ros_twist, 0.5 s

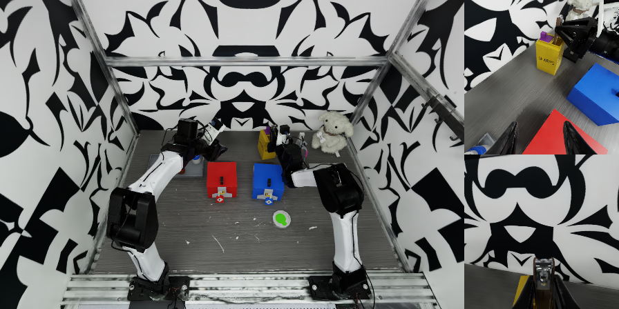R 585 -128 180, 97 21 10, 21 -98 0, 17. L 460 107 221, 55 -65 -53, -76 -65 0, 46. Camera -128 72 892, 63 -1 -78, -1 -100 1

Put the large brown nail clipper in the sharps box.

right_twist: {linear: {x: -0.002, y: 0.000, z: -0.005}, angular: {x: 0.00, y: 0.00, z: 0.00}}
right_gripper: {position: 0.012}
left_twist: {linear: {x: 0.000, y: 0.000, z: 0.000}, angular: {x: 0.00, y: 0.00, z: 0.00}}
left_gripper: {position: 0.046}
